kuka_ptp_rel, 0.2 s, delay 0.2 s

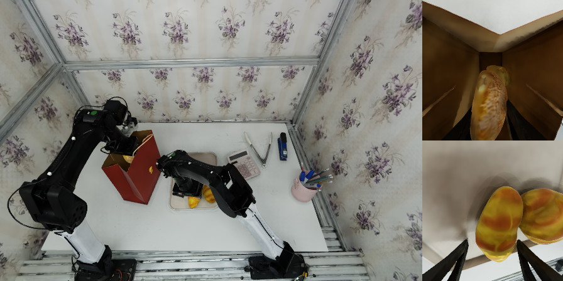R joints 50 137 114 -77 5 63, 274 12 30, -3 -18 -98, -20 -96 19, 77. L joints -10 102 106 -80 2 3, 364 237 225, 24 -7 -97, -21 -98 2, 39. Camera -136 -67 862, 66 -1 -75, -2 -100 0

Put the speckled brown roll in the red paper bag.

R: PTP_REL {A1 0.02, A2 0.12, A3 0.24, A4 -0.04, A5 0.04, A6 0.22}
R: GRIP(35.9)
L: PTP_REL {A1 0.01, A2 -2.23, A3 0.63, A4 -0.12, A5 -0.01, A6 0.36}
L: GRIP(47.5)
